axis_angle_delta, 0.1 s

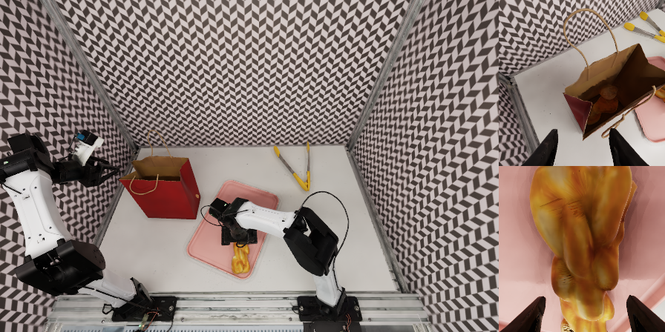R 213 -8 36, 2 0 -100, 4 -100 0, 82. L 339 390 336, 66 -41 -63, -53 -85 -1, 49. Camera -104 -58 878, 63 1 -78, 0 -100 -2

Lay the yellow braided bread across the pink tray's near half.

right position: 0.3 0.2 -1.2; rotation: -0.51 0.33 0.79 1.2; gripper: 7.7
left position: 0.0 0.0 0.0; rotation: -0.57 0.82 0.08 0.1; gripper: 5.0
